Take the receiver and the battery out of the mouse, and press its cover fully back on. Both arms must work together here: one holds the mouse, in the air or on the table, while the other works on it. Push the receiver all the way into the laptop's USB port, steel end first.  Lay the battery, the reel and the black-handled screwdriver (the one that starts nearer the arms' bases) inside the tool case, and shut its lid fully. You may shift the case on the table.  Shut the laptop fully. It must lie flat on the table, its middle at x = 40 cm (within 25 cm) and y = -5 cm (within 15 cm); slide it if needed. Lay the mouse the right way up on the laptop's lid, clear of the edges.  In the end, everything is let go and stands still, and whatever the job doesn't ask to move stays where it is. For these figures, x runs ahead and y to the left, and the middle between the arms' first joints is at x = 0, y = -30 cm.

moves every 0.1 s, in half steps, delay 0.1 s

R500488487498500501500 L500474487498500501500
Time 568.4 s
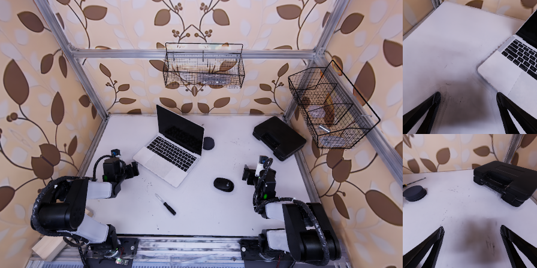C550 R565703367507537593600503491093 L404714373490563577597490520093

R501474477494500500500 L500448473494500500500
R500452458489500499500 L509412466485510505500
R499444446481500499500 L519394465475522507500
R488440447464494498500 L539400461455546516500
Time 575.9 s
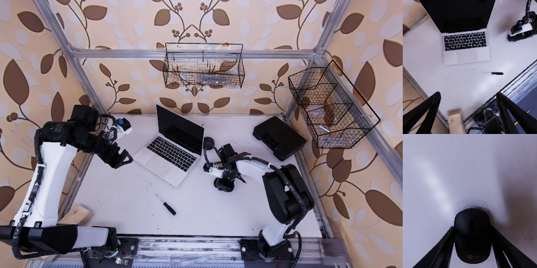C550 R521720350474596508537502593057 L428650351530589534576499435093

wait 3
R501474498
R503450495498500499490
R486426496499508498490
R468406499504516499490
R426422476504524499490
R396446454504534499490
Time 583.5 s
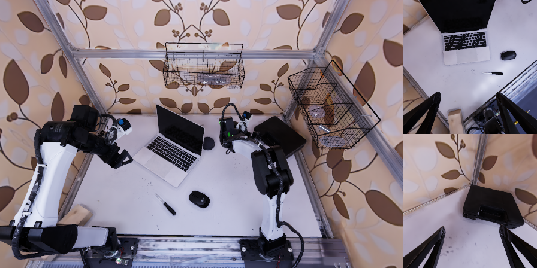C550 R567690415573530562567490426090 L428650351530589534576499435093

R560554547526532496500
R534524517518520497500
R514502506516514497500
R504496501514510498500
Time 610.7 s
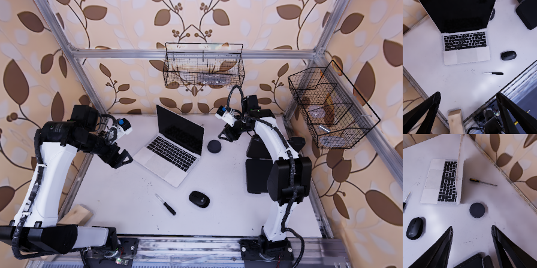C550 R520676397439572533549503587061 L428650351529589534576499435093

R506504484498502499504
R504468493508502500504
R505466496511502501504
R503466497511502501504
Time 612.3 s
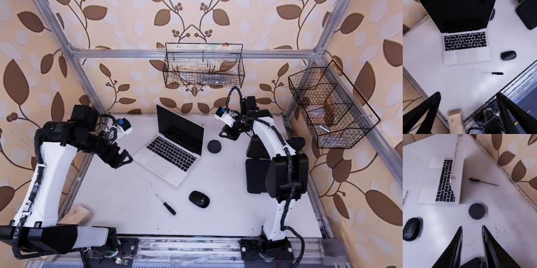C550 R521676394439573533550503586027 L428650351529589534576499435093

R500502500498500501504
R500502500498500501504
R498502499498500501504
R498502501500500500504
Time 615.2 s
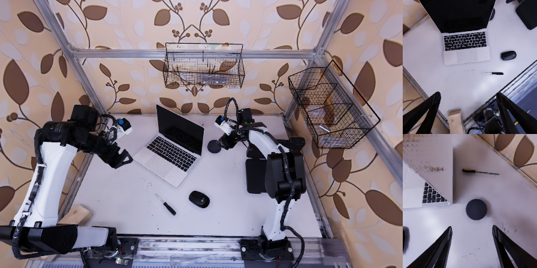C550 R521697397446573541565505576081 L428650351529589534576499435093

R495546541529544512511
R497532518519530507500
R497500520516516506500
R496486520513510502500
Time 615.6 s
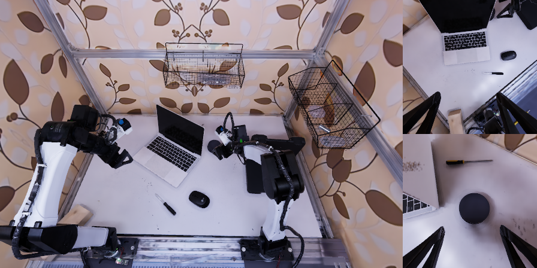C550 R522709397452570553577504564092 L428650351529589534576499435093

R496478520511506503500
R494480516511504501500
R493482512508502500500
R495484510508500500500
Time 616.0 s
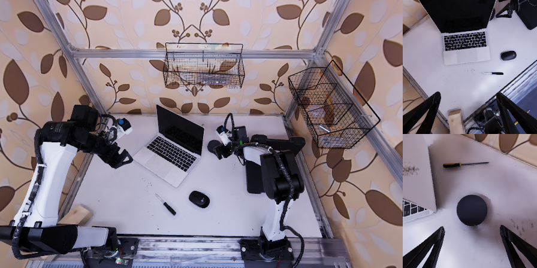C550 R522708399453568557579503562092 L428650351529589534576499435093

R495488506
R497488505
R499490502
R498494501
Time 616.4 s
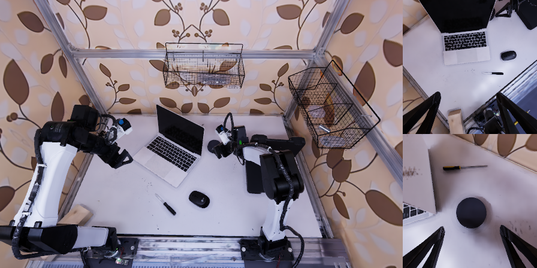C550 R521707400453567558579502562092 L428650351529589534576499435093

R498494501
R500494500
R500494500
R500496500
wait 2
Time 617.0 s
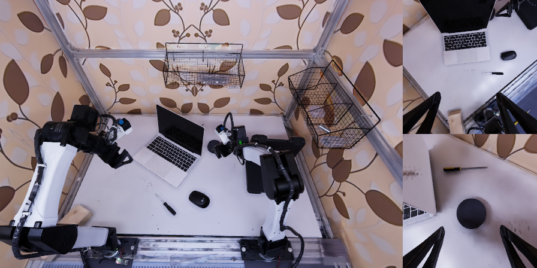C550 R521707400453566558578501562092 L428650351529589534576499435093

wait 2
R491516511
R483530522
R483532522
R481542527
R484542530
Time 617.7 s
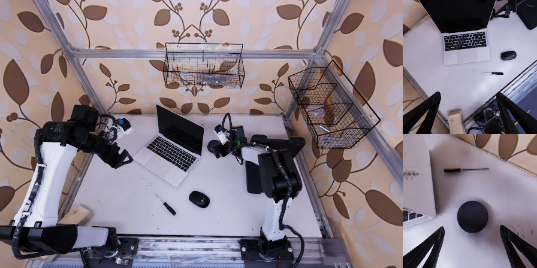C550 R519709401452566558578501563092 L428650351529589534576499435093

R482536532
R484534530
R487532525
R488532524
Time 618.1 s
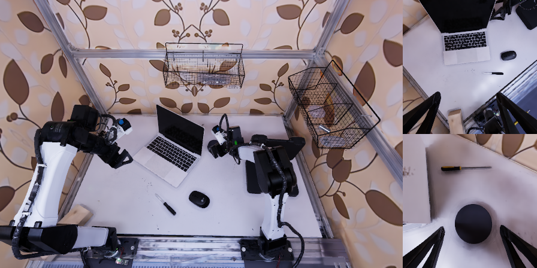C550 R517713404452566558578500563092 L428650351529589534576499435093

R490530522
R492526517
R494528514
R494530516
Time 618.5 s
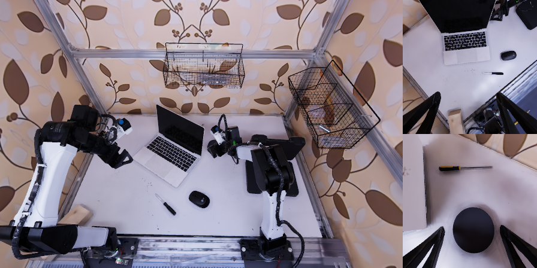C550 R516714405452565559578500563092 L428650351529589534576499435093

R494532516
R494530514
R495524510
R495520510
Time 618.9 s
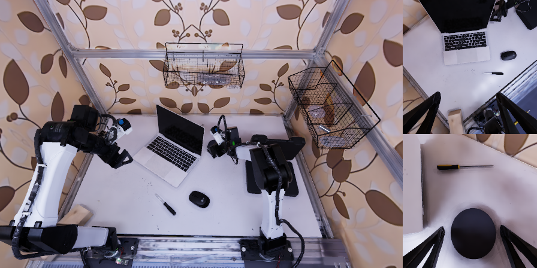C550 R515716406452566559578500563092 L428650351529589534576499435093

R497518509
R498520509
R498520509
R498518507
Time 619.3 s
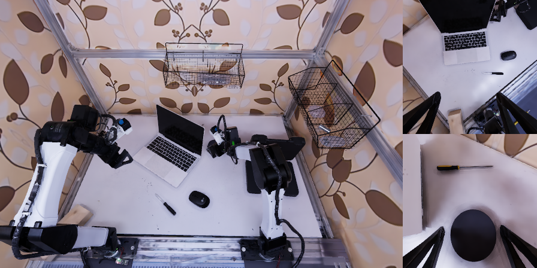C550 R515717407452565559578500563092 L428650351529589534576499435093

R499512502
R501504502
hold
R501498502500500500491
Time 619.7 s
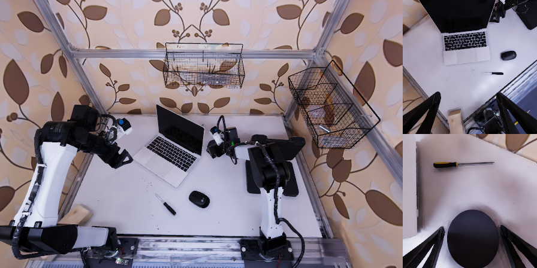C550 R515718407453566558578501562092 L428650351529589534576499435093

R500500500500500500491
R500502500498500501482
R499502498498500499482
R499502498498500499482
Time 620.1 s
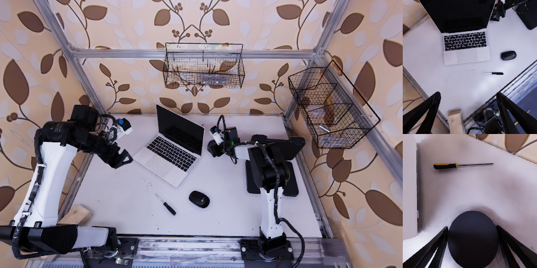C550 R515718408453566559578501562077 L428650351529589534576499435093

R501502498498500499482
R501502496498500501491
R501502496498500501491
R501502498500500500491
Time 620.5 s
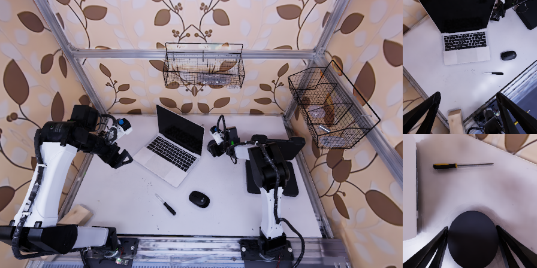C550 R515718408453566558579501562077 L428650351529589534576499435093

hold
R501502496
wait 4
R501502498
hold
hold
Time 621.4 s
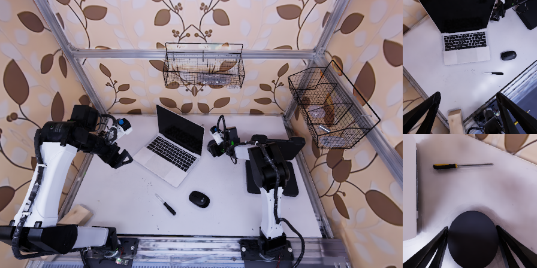C550 R515718408453566559579501562077 L428650351529589534576499435093

R501502498
hold
R501502496
R503478491496500499490
R506452486
R515412479493500498490
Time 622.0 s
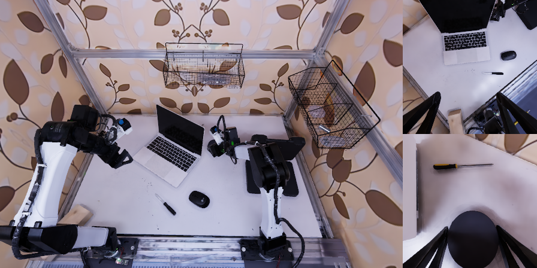C550 R515718407453567557579502562077 L428650351529589534576499435093

R519374480493502498490
R524334482496504499490
R530312487499508498490
R538308472499510498490
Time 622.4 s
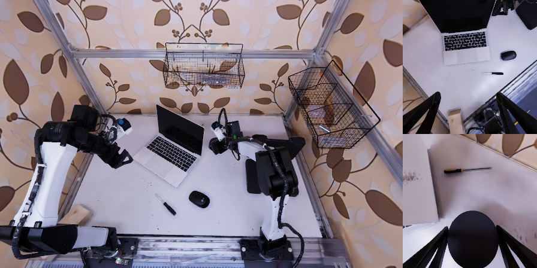C550 R517699403454570555579503562077 L428650351529589534576499435093

R546320457496512499490
R551332441496512499490
R552336435496514499490
R565350422499520498490
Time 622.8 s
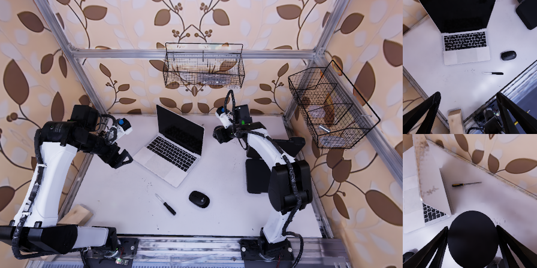C550 R523673396457570557582503558077 L428650351529589534576499435093

R579358414504526499490
R600392395502536499490
R614418385502544499490
R616452372500548500490
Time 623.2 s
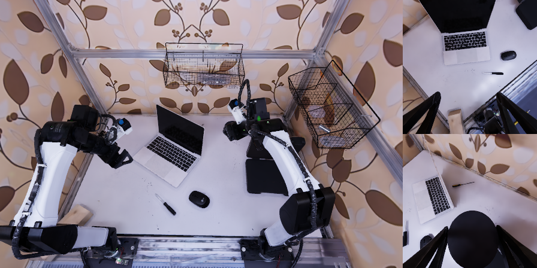C550 R536653382466568565589501546077 L428650351529589534576499435093

R615476366498550499490
R600490393506546500490
R585496422517542501490
R561540474519534501490
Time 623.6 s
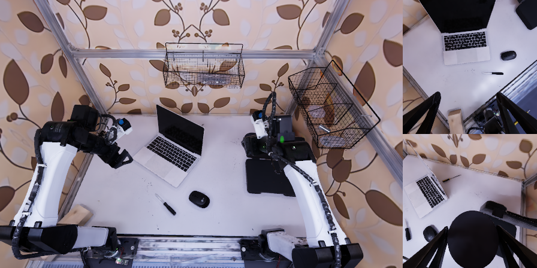C550 R551652362481567572597501525077 L428650351529589534576499435093

R543572519520526503490
R531604541517520501490
R529614548519516501490
R525606534525514501490
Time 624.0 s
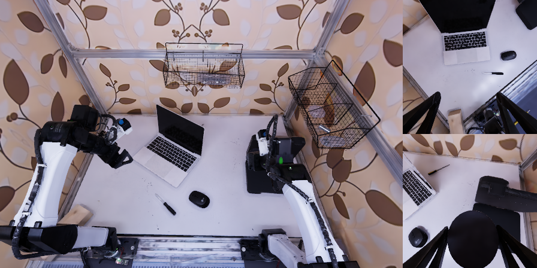C550 R556677359488571570599502515077 L428650351529589534576499435093

R524596526532514501490
R520570513525512501490
R518550503516510499490
R513502517518508499490
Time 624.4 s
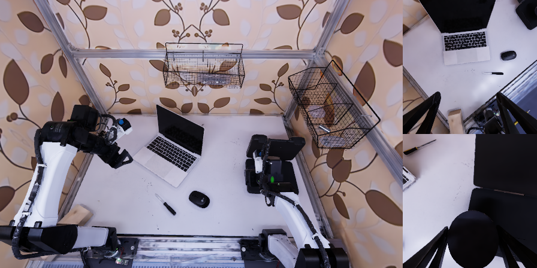C550 R558701355491572568599502511077 L428650351529589534576499435093

R511476524518506499490
R510462528518506499490
R510464526518504499490
R509466522516504499490
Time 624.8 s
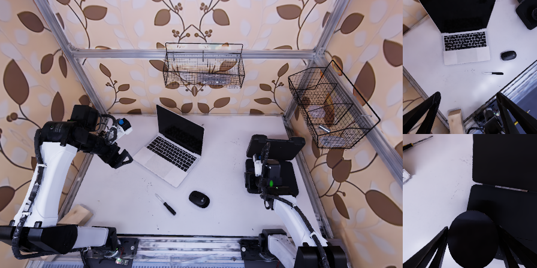C550 R559702355492571570599502510077 L428650351529589534576499435093

R508468521515504500490
R507474517510504499490
R506482513508502500490
R503486510
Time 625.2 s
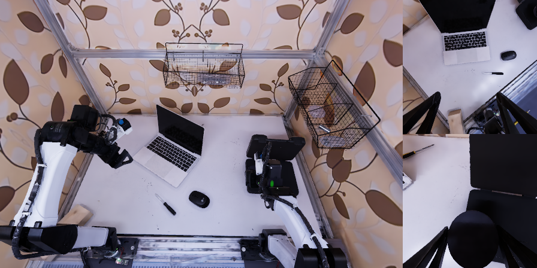C550 R560699357493568573600501509077 L428650351529589534576499435093

R502488508
R499490504
R499492502
R499494502
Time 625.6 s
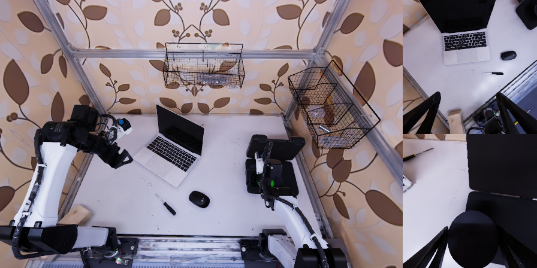C550 R560698358493566575600501508077 L428650351529589534576499435093

hold
hold
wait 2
R514510511
R527518521
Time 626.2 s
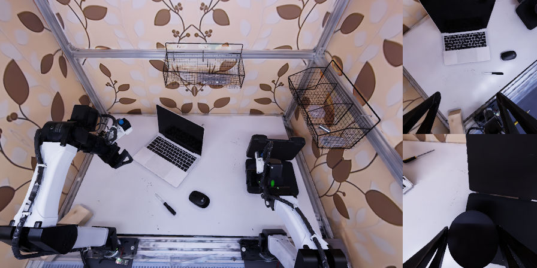C550 R561698358494566575600501508077 L428650351529589534576499435093

R544528535502498499490
R547530545506492498490
R541528553510490497490
R530524554512490497490
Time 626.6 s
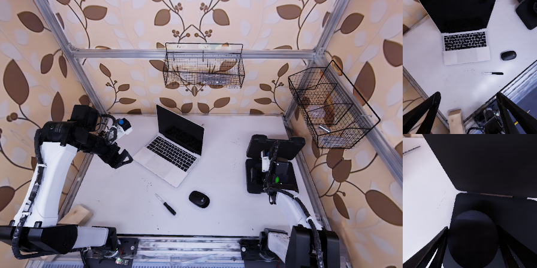C550 R571704363497568573600501503077 L428650351529589534576499435093

R513510544512490497490
R503510537510490499490
R498512530508492500490
R500518521504494499490
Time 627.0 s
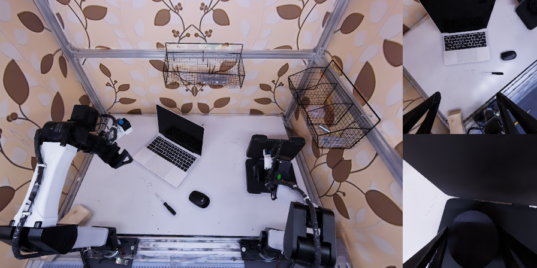C550 R573707369496565576600501505077 L428650351529589534576499435093

R497524511502494499490
R495522506504494499490
R494524502
R494524495
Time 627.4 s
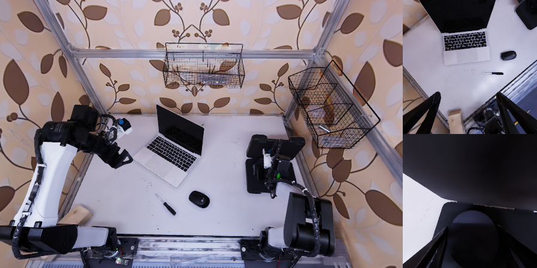C550 R574709371496563577600500506077 L428650351529589534576499435093

R492532486496496501490
R490538480492496502490
R489542476488496503490
R489540476488496503490
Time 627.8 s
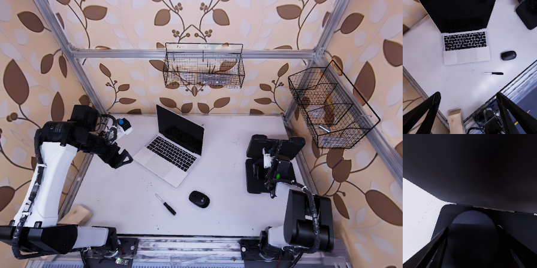C550 R574710372496563578600500506077 L428650351529589534576499435093

R489536478490496503490
R490532480490496503490
R490532480490496503490
R490530480492496502490
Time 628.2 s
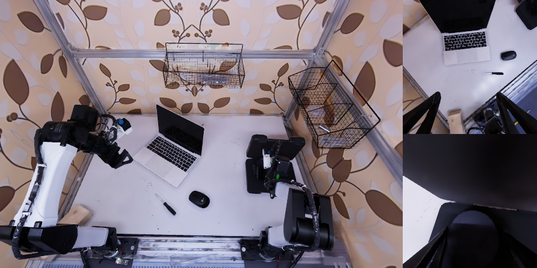C550 R574711371496564577600500506077 L428650351529589534576499435093

R490528480492496502490
R491524484492496502490
R495514491
R496506495
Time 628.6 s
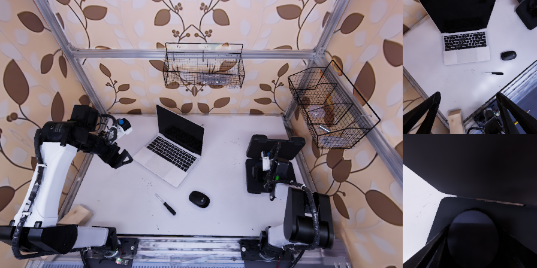C550 R573714369494566575600501507077 L428650351529589534576499435093

R499504496
R499504496
hold
hold
R499502498500500500514
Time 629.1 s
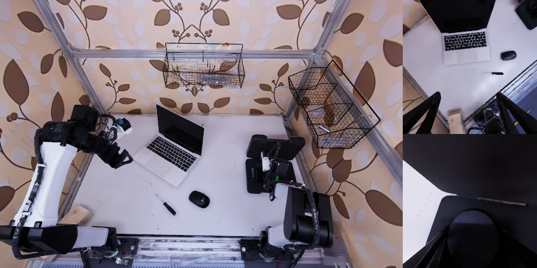C550 R572714369493566575600501508077 L428650351529589534576499435093

R499502498500500500507
hold
hold
hold
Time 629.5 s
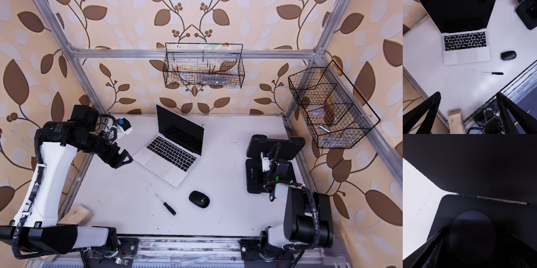C550 R572714369493566575600501508084 L428650351529589534576499435093

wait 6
R501484498498500501500
R501468496
R492450473494504500500
R484436455492508500500
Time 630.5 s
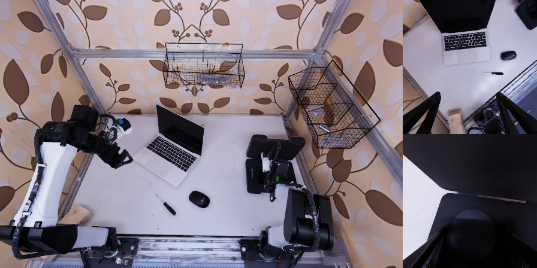C550 R572712367493567574600501508084 L428650351529589534576499435093

R449426440492504500462
R412428434490500501462
R374452448487482504480
R362470464484472503500
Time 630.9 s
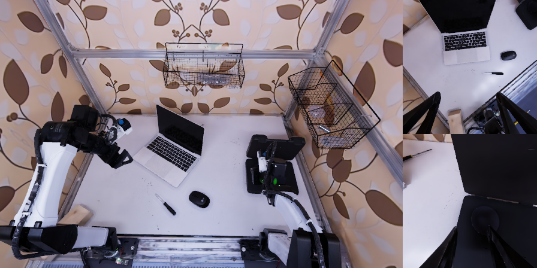C550 R557698360487564576599500517047 L428650351529589534576499435093

R363490468480466502500
R360492464481462499500
R362486456485460498500
R362482449487458498500
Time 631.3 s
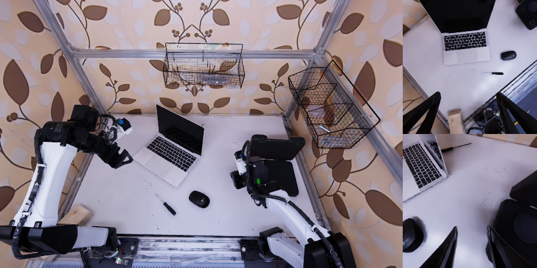C550 R531697354467570563590503543047 L428650351529589534576499435093

R369480437487460498500
R372482427489460497500
R378482413490460495500
R386484404490460495500
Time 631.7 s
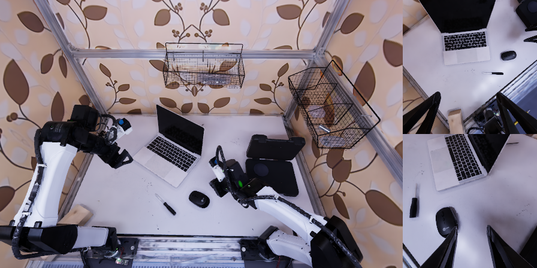C550 R507696341451573547574505567047 L428650351529589534576499435093

R398488403487468491500
R409492406484476488500
R413514432479496477500
R414532457474514468500
